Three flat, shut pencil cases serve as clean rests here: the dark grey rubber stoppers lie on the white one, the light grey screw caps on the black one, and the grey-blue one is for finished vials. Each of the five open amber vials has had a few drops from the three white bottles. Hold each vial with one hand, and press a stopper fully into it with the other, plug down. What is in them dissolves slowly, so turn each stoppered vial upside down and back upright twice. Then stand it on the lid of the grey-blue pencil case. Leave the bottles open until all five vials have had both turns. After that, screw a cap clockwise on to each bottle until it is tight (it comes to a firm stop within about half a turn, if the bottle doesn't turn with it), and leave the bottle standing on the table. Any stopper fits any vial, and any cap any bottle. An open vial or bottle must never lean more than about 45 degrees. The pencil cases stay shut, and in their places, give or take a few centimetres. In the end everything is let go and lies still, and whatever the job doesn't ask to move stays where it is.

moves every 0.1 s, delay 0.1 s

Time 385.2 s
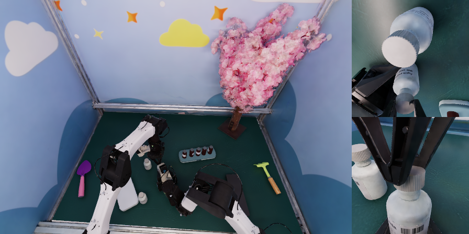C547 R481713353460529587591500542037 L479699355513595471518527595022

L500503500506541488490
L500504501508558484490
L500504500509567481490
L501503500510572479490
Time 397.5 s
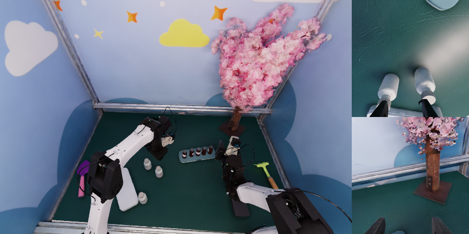C547 R565672371517511598597514482054 L476693361501600504572502431042

L477503534515492493500
L475501537517491492500
L474500538519491492500
L474499535518492493500
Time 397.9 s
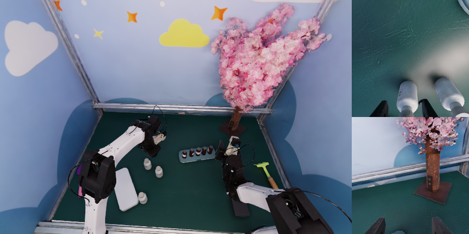C547 R565672371517511598597514482054 L467698369505599514579504439042

L472497535519491493500
L471495536520491494500
L471495532520492495500
L468493531521492495500
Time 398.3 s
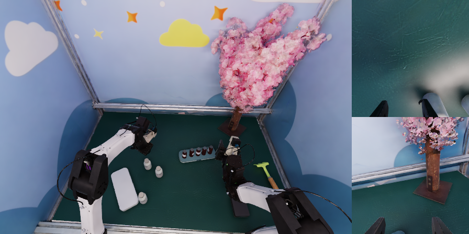C547 R565672371517511598597514482054 L458701376508596525585507448042

L465491529522491495500
L466489528521492496500
L464487527522491497500
L465486525522492497500
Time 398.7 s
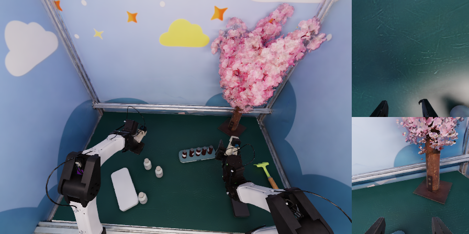C547 R565672371517511598597514482054 L446704381508592539591510459042

L466486521521493498500
L476483519517495499500
L481481518516496499500
L484481515515497500500
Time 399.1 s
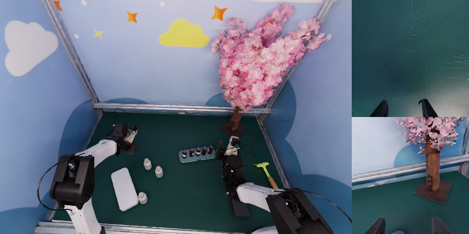C547 R565672371517512598597514482054 L436705385505586551594512469042

L483484510514497500500
L482485509512497500500
L484484509512497500500
L488484510511498500500
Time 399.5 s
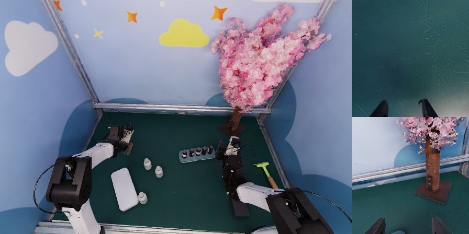C547 R565672371517512598597514482054 L430705386503582557596514474042

L490484509510499500500
L490484508510499500500
L489485507509498500500
L490486506509499501500
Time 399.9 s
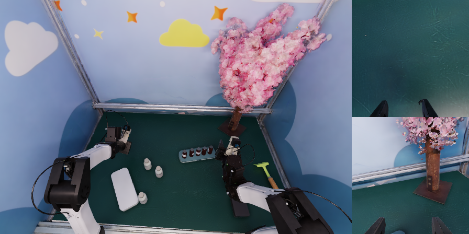C547 R565672371517512598597514482054 L428705387503580560596514477042

L494485507508500501500
L496486506507500501500
L497485506506500501500
L498486506506500501500
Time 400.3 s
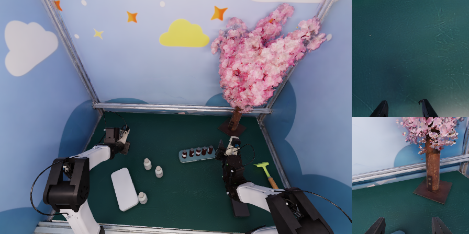C547 R565672371517512598597514482054 L427705387502578562596515478042

L498486505506500501500
L498488505505500501500
L498492503503500501500
L498498502
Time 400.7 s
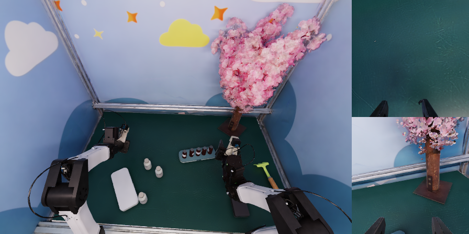C547 R565672371517512598597514482054 L427701388502575566596516479042

hold
hold
hold
hold
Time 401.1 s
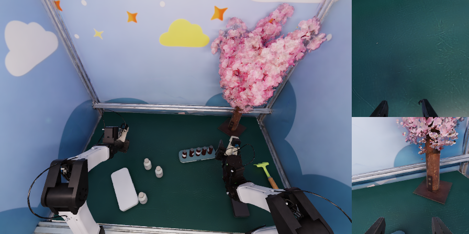C547 R565672371517512598597514482054 L426701389502575566597516479042

hold
hold
hold
hold
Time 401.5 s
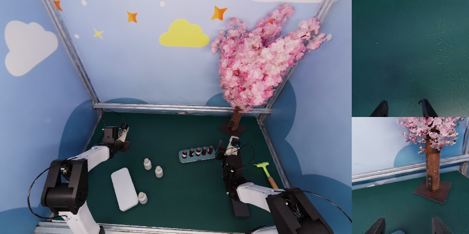C547 R565672371517512598597514482054 L426701389502575566596516479042

hold
hold
hold
hold
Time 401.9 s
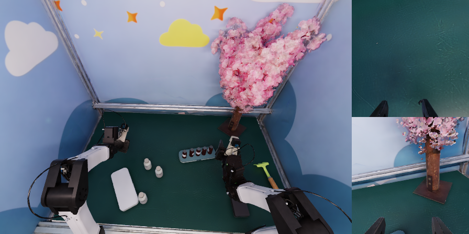C547 R565672371517512598597514482054 L426701389502575566596516479042

hold
hold
hold
hold
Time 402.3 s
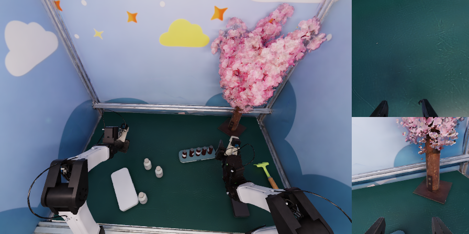C547 R565672371517512598597514482054 L426701389502575566596516479042

done
